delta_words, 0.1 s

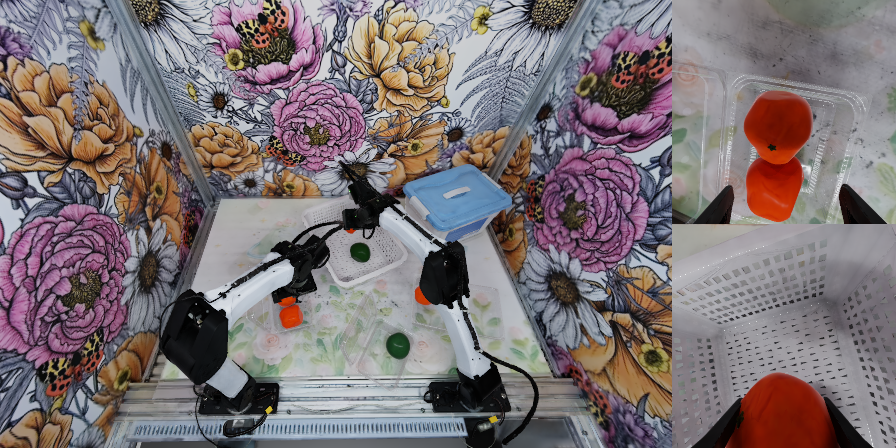R 61 767 649, -26 84 48, 96 18 20, 54. L -128 775 391, -22 95 21, 92 13 38, 74. Camera 886, 1 77 64, 100 -1 0

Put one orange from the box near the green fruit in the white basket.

R left 20 up 14 away 13 tipaway 4 ccw 2 tipleft 3 close 32 L right 0 close 1
